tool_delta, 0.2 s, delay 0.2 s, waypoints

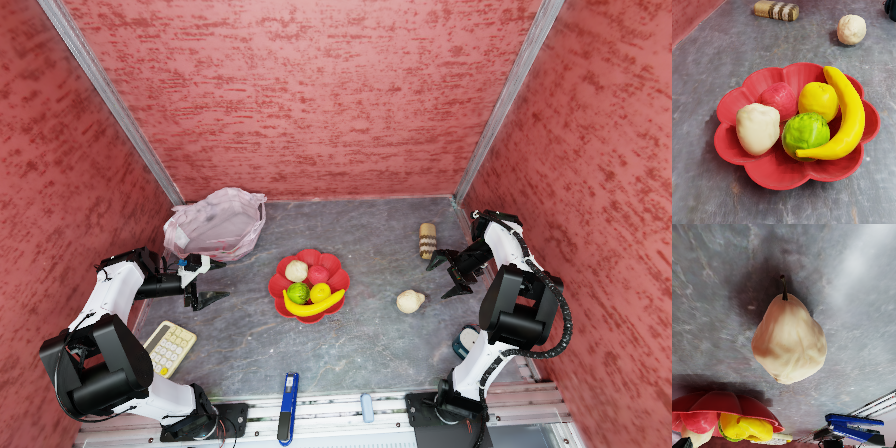R 296 732 370, -50 85 -13, 27 1 -96, 85. L -295 661 340, 86 40 31, 30 9 -95, 80. Camera 865, 0 78 62, 100 0 0

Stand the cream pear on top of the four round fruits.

R498506491505499511501 L501500500500500500501
